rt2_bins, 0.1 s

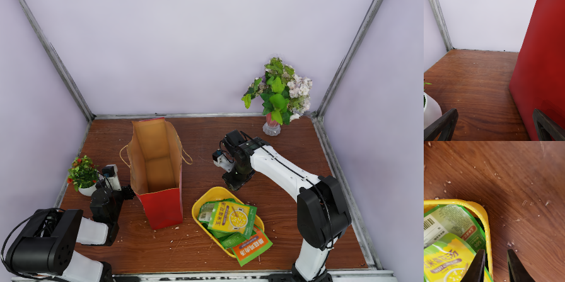R 307 -105 106, 5 18 -98, 68 -73 -10, 29. L 357 304 97, 97 3 -24, 4 -100 5, 93. Camera -105 -29 886, 62 0 -78, -1 -100 -1

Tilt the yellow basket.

0 125 133 119 128 127 130 179 128 128 128 128 128 128 0
